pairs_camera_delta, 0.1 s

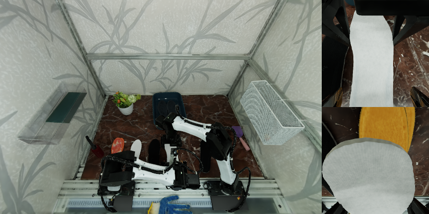R 62 257 821, 1 80 59, 100 -1 0, 76. L 69 319 754, 1 -7 100, 100 -3 -1, 90. Camera 878, 0 -64 -77

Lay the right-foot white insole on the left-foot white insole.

R: position x=+0 y=+0 z=+0 grip=-12 | L: position x=-2 y=-3 z=+13 rotation rx=+1.2 ry=-0.2 rz=+0.9 grip=+1
